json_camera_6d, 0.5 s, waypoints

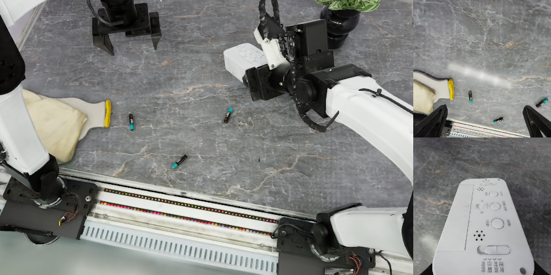R 121 -140 700, -34 -24 91, 90 -36 24, 75. L -167 -206 709, 1 41 91, 99 -15 6, 91. Camera 710, -1 -40 -92
{"right": {"position": [0.121, -0.140, 0.700], "rotation": [-0.271, -0.901, -0.338, 0.901, -0.361, 0.241], "gripper": 0.075}, "left": {"position": [-0.167, -0.206, 0.709], "rotation": [-0.160, -0.899, 0.409, 0.987, -0.149, 0.058], "gripper": 0.091}}

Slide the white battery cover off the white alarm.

{"right": {"position": [0.060, -0.179, 0.711], "rotation": [-0.198, -0.598, -0.777, 0.787, -0.569, 0.238], "gripper": 0.034}, "left": {"position": [-0.147, -0.218, 0.714], "rotation": [-0.278, -0.898, 0.341, 0.951, -0.307, -0.032], "gripper": 0.085}}
